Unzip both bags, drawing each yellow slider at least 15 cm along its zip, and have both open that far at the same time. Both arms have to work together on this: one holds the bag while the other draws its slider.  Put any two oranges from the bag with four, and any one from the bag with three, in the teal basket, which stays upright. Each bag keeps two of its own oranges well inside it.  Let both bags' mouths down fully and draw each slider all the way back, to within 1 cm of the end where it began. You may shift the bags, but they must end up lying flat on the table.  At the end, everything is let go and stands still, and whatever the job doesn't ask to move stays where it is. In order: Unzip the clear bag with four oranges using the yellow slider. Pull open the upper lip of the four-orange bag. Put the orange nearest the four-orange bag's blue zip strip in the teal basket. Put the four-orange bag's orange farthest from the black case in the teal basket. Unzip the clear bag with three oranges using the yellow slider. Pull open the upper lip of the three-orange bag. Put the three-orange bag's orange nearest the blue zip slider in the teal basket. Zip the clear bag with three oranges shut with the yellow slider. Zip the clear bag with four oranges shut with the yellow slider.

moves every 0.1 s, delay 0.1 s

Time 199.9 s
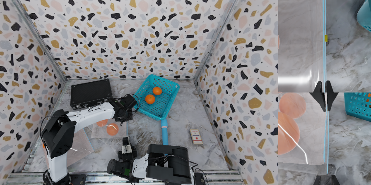C550 R488693316486535593599495516013 L484682350512593534598484509003

R489486509492478497537 L496459502501502474500
R484484509491475497519 L494461501501503474500
R482484507491473497500 L492461501502504474500
R480484503492472496500 L489462501502504474500
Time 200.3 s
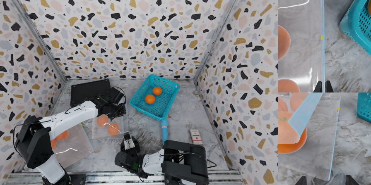C550 R488689319471545585593494535049 L479668350535586537590459511003

R480486501492471496500 L487463500503505474500
R481488499491471495540 L483466500503505474500
R484490498491471494540 L480469499503506475500
R484489497491471494526 L478473498502506476500
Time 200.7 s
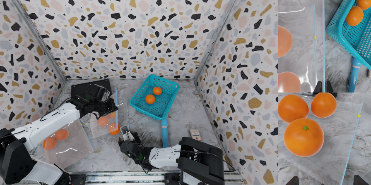C550 R485686321454553571582495557089 L470657350555573540577437511003

R482486497491473496506 L479477498502506479500
R482486497493477498500 L486483497502507484500
R483484498495481499500 L490487496502507487500
R485485499496484499500 L491491496502507489500
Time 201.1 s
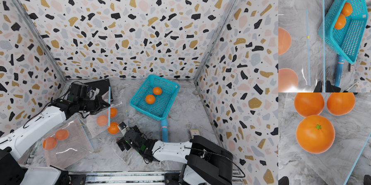C550 R482684321444561555568497573094 L462651350567562541564424510003

R487483502497488500500 L491491497502506490500
R488481504498490501500 L492492498502505491500
R489483504499492501500 L494494498501505492500
R491485503500494502500 L497496498501505494500
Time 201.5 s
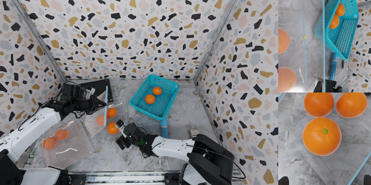C550 R480681322441565548561498579094 L458648349572556541558419509003

R491485504500495502500 L498497498501504495500
R492485506500496502500 L498497498502504496500
R491482508500496503500 L496497498502504495500
R490482509500496503500 L495496499502504495500
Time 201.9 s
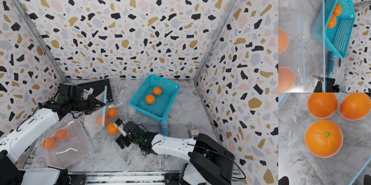C550 R478680323439566545559499581094 L456647349574553541555417509003

R492486506500497502500 L497497500501504496500
R493489504501498502500 L500499500501504497500
R495492503 L502500500501504498500
R495493503 L502500500501503499500
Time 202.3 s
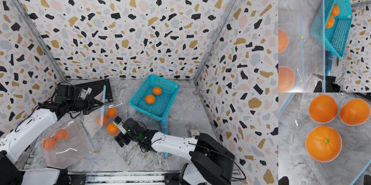C550 R478678324439566544557499582094 L455646349576551540553416508003

R495492503 L502500500501503499500
R495492503 L502500500501503499500
R495492503 L502501500501503499500
R496494503
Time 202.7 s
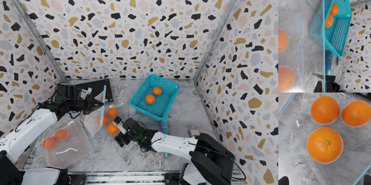C550 R477677324438565543557499582094 L456646349577551540553415506003

R497496503 L500502501
R499498502 L500502502
R499499501 L500502502
L500502502
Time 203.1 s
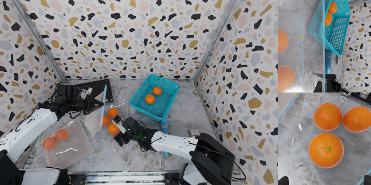C550 R477676324437565544557500582094 L456646348578550538552415505003

hold
hold
hold
R496504503
R493509504
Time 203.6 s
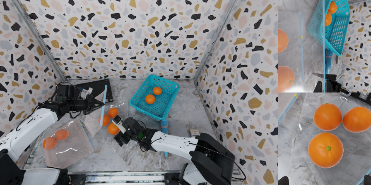C550 R476676325437564544557500582094 L456646349578550538552415505003

R486520509
R480525513
R483518511
R483513511
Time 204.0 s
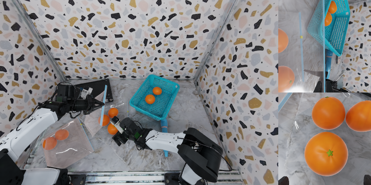C550 R472686327439567542557500582094 L456646349578550538552415505003

R483508511502500503500
R482509512502500503500
R486511509
R489509506
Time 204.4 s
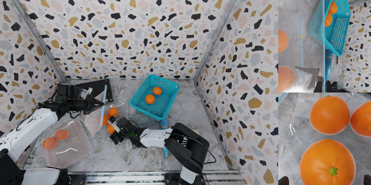C550 R468689330438565543557500582094 L456647349578550539552415505003

R490506506
R491504505
R493505504
R494507503
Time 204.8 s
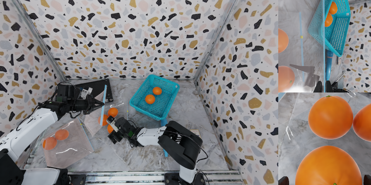C550 R465691332437564543557500582094 L456647349577550539552415505003

R495506502
R496506502
R496505502
R497504502500500500495
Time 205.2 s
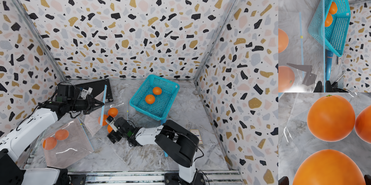C550 R463693333437564544557500582094 L456647349577550539552415505003

R498503501500500500495
R499502500500500500492
R500502500500500500492
R500502500499500499492
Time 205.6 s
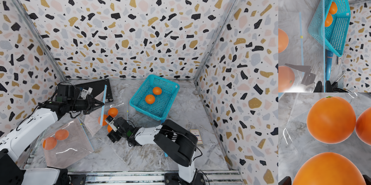C550 R463693334436564544557500582084 L456647349577550539552415505003

R500503499499500499492
R500503499499500499492
R502505498499500499492
R502504498499500499492
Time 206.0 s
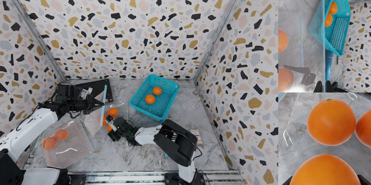C550 R462692334436563544557500582075 L456647349577550539552415505003

R502504498499500499492
R502503498499500499492
R502503499499500499495
R502503499499500499495
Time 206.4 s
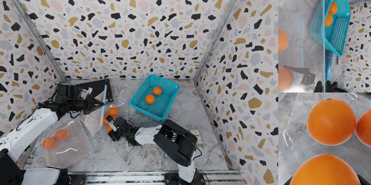C550 R462692334436563544557500582073 L456647349577550539552415505003

R502503498499500499506
R501503499
R502503499
R501503499
R501503499
R501503499
R501502499
R501502499
R501502499
R501502499
R501502499
R501502499
R501502499
R501502499
R501502499
R501502499
R501502499
R501502499
R501502499
R501502499
R501502499
R501502499
R501502499
R501502499
R501502499
R505496498
R509490497
R516477495
R522465493
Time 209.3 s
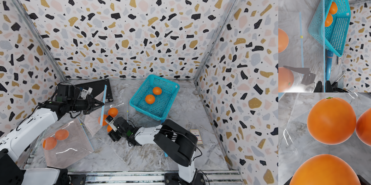C550 R464692333437565542556501583073 L456647349577550539552415505003

R521460495
R514448501504501503500
R509440505505501505500
R508434506505501505500
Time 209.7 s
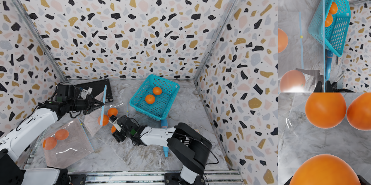C550 R472686329441571539557501582073 L456647349577550539552415506003

R501442509506501506500
R502439513507501507500 L503501500501500502500
R506440515507500507500 L505503500501500503500
R510437516506501506500 L506504501500500504500
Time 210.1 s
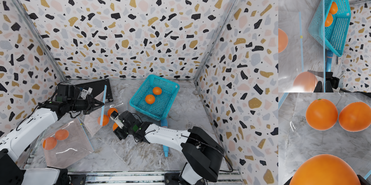C550 R476677330443573539558502582073 L456647349577551539553415506003

R515435522507500508500 L511507502500500507500
R520440525508500508500 L516509503500500510500
R526448527507499507500 L519512502500499512500
R527453527507499506500 L519513503500499513500
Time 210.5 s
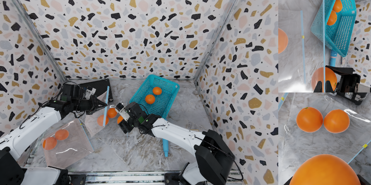C550 R485667337444573540561503579073 L461650349573558537560420506003

R525453527508497506500 L517514504501498514500
R525452527509497506500 L516514506501498515500
R516455521510496507500 L510510506502498511500
R517457522510497506500 L510511506502498512500
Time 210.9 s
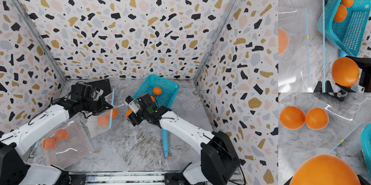C550 R496663344445574539562505578073 L468655349565568535570429507003

R519459524509498505500 L511513505502498513500
R525458529509499504500 L514516506502498515500
R526467533507502501500 L516520505502498516500
R526480532504503498500 L514521505502498517500
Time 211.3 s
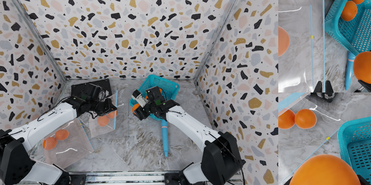C550 R505658351446574540564506576073 L473660349555576534579439507003

R523491529501504496500 L512519506502498516500
R524497529499506495500 L510520506502498516500
R525498531499508494500 L509521506502498516500
R525496532500508493500 L509521505502498516500
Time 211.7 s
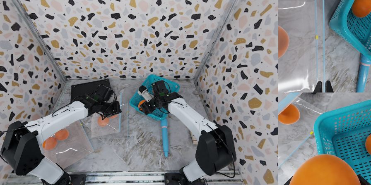C550 R514663358454581535570509571073 L478667349543584533588452507003

R527501533500509491500 L508523505502498516500
R529505532499510490500 L507524505502498517500
R528506531500510491500 L505523505502498516500
R526512528500510491500 L503523505502498516500
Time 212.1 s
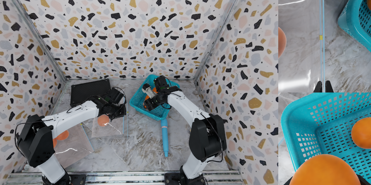C550 R522669365465589530577509563073 L483676349529590532594467507003

R524516526501509491500 L502523505502499516500
R522519526501509491500 L501523505502499517500
R516508523504507494500 L499516504502499513500
R514507523505507495500 L498516502501499512500
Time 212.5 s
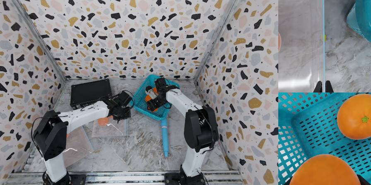C550 R529681367476594523582507557073 L485683350516593532598481507003

R512505523507507496500 L497514502501499511500
R511508524506507496500 L498516503501499511500
R510509524507506496500 L498516501501499511500
R508506522507505497500 L497515500501499511500
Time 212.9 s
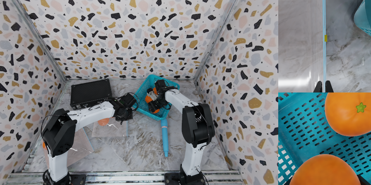C550 R532688368481596520584506554073 L485688350508594532599489507003

R505502521509504498500 L496512500501499510500
R504500520509503499500 L496511501501500509500
R503500518509502499500 L496510501501500508500
R503501517508502499500 L496509501501500507500
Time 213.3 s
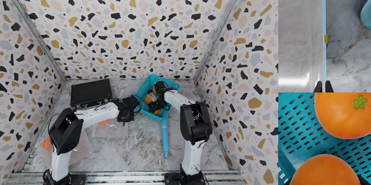C550 R532691370482596521585504552073 L486691351502595532600496507003

R503499517508502499500 L496507500501500507500
R503499517508502500500 L496507500501500507500
R503499517509502500500 L496508500501500507500
R503498516508502500500 L496508500501500506500
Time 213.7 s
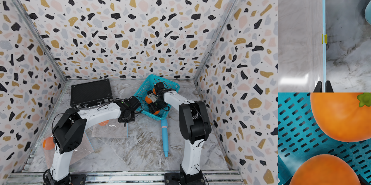C550 R532693370482596521585504552073 L486693351498595532600499507003

R503497516508502500514 L496506500501500505517
R503496516508502500514 L496503501501500504517
R503496515508502500509 L496502501501500504511
R502494514507502499500 L497502501502500504500
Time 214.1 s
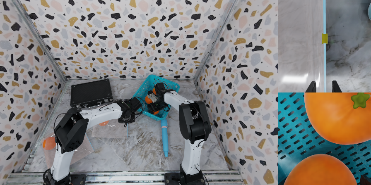C550 R533694370482596522585504552085 L486694350497595531600501507019

R501493513507502499500 L497502501502500503500
R501493512506501499500 L497502500501500503500
R500493510505501500500 L498501500
R500494506504501500500 L498502500
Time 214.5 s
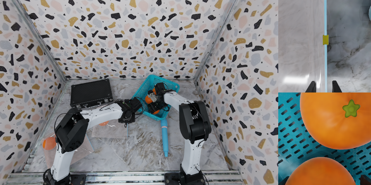C550 R533694373483595526586502551085 L485694351495594532600503507019

R500495504
R500496502
R500496500
R500497499
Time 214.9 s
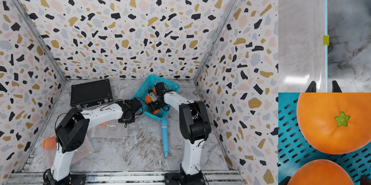C550 R533693374483595528586501551085 L485695351494594532600504507019

R500497499
R500497499
R500496499
R500496500
R500497500
R500498500
hold
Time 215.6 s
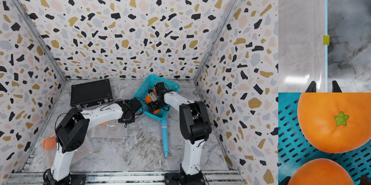C550 R533693374483594528586500551085 L485694351494594532600504507019

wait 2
R500491499 L500496500
R501483498 L500493500
R501469498 L500488501
R501457500 L500484501501500500500
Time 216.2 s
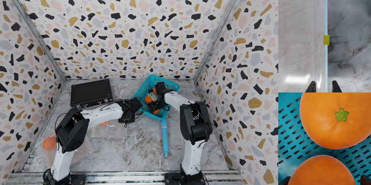C550 R533690372483595527586501551085 L485693351494594532600504507019

R501452501 L500482501
R502451500502501501500 L499481503504500500500
R503455497502501501500 L498479505507500499500
R503456496502502501500 L499477507509500499500
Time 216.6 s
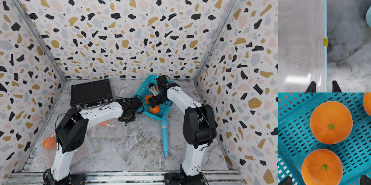C550 R533674374482593532586499550085 L485691352492594533600505507019

R503468497 L499477506509500498500
R501467493503503501500 L500475510513501498500
R499466487505504502500 L500474514517501498500
R498468487506504502500 L500476514517501498500
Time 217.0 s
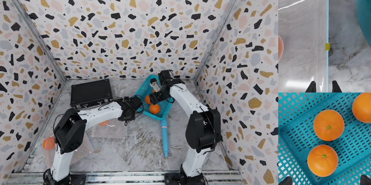C550 R534663372482592536588499548085 L484688354492591541600506508019

R494475477509505503500 L501476516518501498507
R491487468509506503500 L501475517518501498507
R487495463510506503500 L501475517518501497500
R484491468514507504495 L501476514516501497500
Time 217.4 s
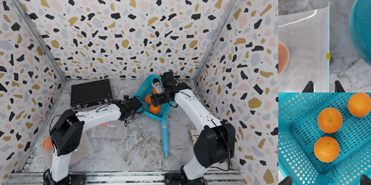C550 R533657360482588543590497544085 L484685357491585552599505509025

R485489472516508505495 L502477512513501497500
R486489473517509506492 L502478510511501497500
R490491485514508505492 L502480507509502497500
R488493486514509505492 L501483504507502498500
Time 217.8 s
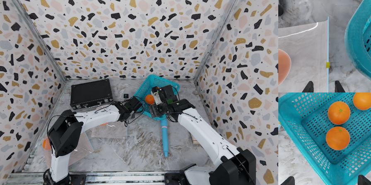C550 R529655346481581556592495539075 L484684360492581558600504509025

R486496483514509505492 L501484503506501498500
R483499475514509505492 L501484502505501498500
R480502477515510505492 L501485501505501497500
R478507483516511505492 L501486501504501498500
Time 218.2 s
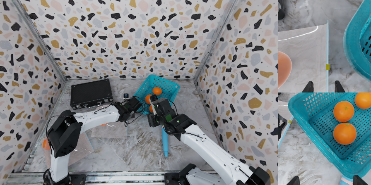C550 R524656336480573565593494535064 L484682360492579561600503508025

R477514486515512505492 L501491501503501498500
R476516489515512506492 L501497501
R475514491515513507492
R474513492516513508492 L500502500
